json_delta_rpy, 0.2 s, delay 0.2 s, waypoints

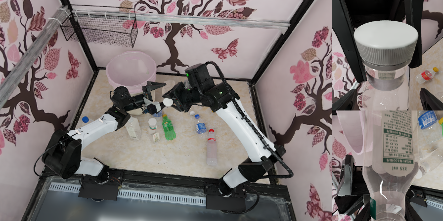R 261 3 363, 27 71 -65, -32 -57 -76, 39. L 309 21 334, 36 -93 9, -42 -25 -88, 84. Camera -156 -14 935, 54 3 -84, 9 -100 2

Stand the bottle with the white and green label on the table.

{"right": {"position": {"x": 0.9, "y": 0.4, "z": -0.6}, "rotation": {"roll": -0.5, "pitch": 0.2, "yaw": 0.2}, "grip": 0.00}, "left": {"position": {"x": 5.0, "y": -11.6, "z": 2.0}, "rotation": {"roll": -0.1, "pitch": -0.1, "yaw": 0.4}, "grip": 0.95}}
